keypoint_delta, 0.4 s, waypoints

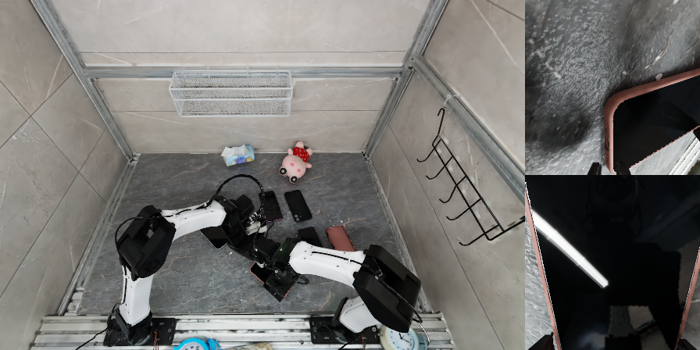R 69 863 246, 0 100 -1, 66 1 75, 71. L -38 853 336, 41 84 -35, 65 -54 -54, 12. Camera 888, 0 77 64, 100 0 0

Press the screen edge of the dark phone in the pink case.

R501494498503499499503499499 L500500500497502503503497498
